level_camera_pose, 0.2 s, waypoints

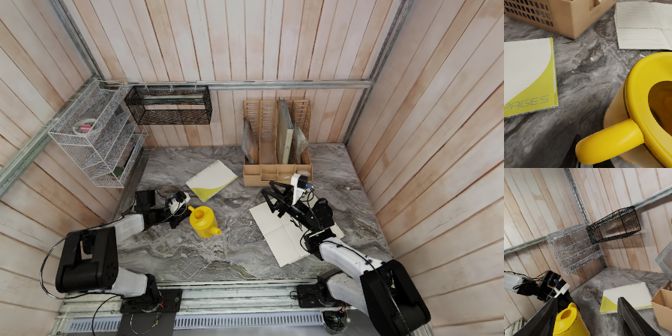R 51 603 410, -78 -24 58, 47 39 79, 59. L -262 805 436, 73 52 44, 52 0 -86, 14. Camera 879, -1 77 64, 100 1 0
R513651353422476558547539579059 L435701359573552544552500414014

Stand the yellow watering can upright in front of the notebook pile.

R513651353422476558547539579060 L434705359572554543552498415038
